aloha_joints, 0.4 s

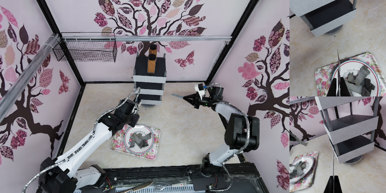R joints -16 96 60 -7 -79 -29, 386 -242 209, 39 91 -13, 88 -41 -23, 2. L joints -40 73 63 -39 -3 1, 284 93 206, 56 -35 -75, -60 -80 -7, 6. Camera -112 80 870, 62 -7 -78, -9 -100 2
[-0.697, 1.276, 1.101, -0.676, -0.060, 0.020, 0.06, -0.275, 1.673, 1.041, -0.127, -1.382, -0.513, 0.02]

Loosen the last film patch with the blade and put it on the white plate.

[-0.650, 1.336, 1.065, -0.872, 0.068, 0.153, 0.00, -0.255, 1.821, 1.046, 0.152, -1.371, -0.280, 0.00]
